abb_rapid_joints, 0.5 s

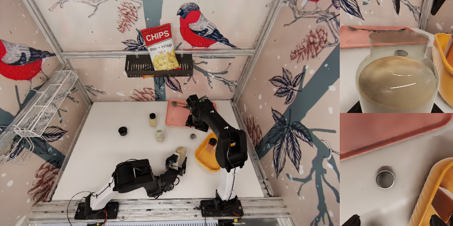R joints 17 110 98 -70 11 39, 391 -222 133, 18 -13 -97, -42 -91 5, 72. L joints -73 134 49 77 -46 -12, 252 -114 43, 89 -44 -10, -43 -90 9, 63. Camera -124 -55 883, 65 0 -76, -2 -100 -1
T_ROB_R: MoveAbsJ [17.4,109.9,98.1,-69.5,11.2,39.2], vmax, fine, tool0;
T_ROB_R: g_MoveTo 72.1;
T_ROB_L: MoveAbsJ [-72.8,134.0,48.9,76.8,-46.3,-12.0], vmax, fine, tool0;
T_ROB_L: g_MoveTo 62.6;

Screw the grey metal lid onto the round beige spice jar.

T_ROB_R: MoveAbsJ [15.8,119.9,102.9,-69.5,4.0,31.9], vmax, fine, tool0;
T_ROB_R: g_MoveTo 73.3;
T_ROB_L: MoveAbsJ [-73.8,134.3,49.3,76.9,-45.7,-11.9], vmax, fine, tool0;
T_ROB_L: g_MoveTo 47.3;
